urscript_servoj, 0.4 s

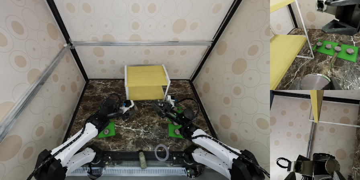R joints 32 54 23 42 -27 87, 243 -71 302, 51 85 14, 18 6 -98, 50. L joints -31 56 38 2 35 21, 235 50 266, 37 -90 -24, -93 -34 -17, 39. Camera -119 53 876, 64 0 -77, 0 -100 1
servoj([0.5555, 0.9442, 0.3948, 0.7267, -0.4773, 1.5136]) # right
rq_move(120) # right
servoj([-0.5455, 0.9821, 0.6553, 0.0349, 0.6163, 0.3650]) # left
rq_move(150) # left

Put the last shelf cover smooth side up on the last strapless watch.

servoj([0.6060, 0.8889, 0.3680, 0.6671, -0.5108, 1.5291]) # right
rq_move(121) # right
servoj([-0.3626, 0.9374, 0.7396, -0.5148, 0.7392, 0.7399]) # left
rq_move(159) # left
